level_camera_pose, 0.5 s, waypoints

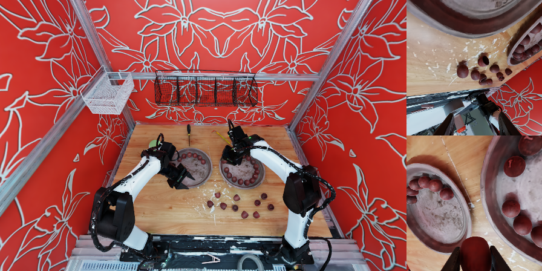R 119 738 480, -37 90 22, 85 43 -31, 29. L -59 724 345, 67 73 -10, 60 -46 65, 48. Camera 861, 0 75 66, 100 -1 0
R530685370463590522585543469029 L485681336567573490560454565048

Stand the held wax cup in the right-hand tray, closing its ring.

R535694379487599509595515472023 L481680336570571503563436544047
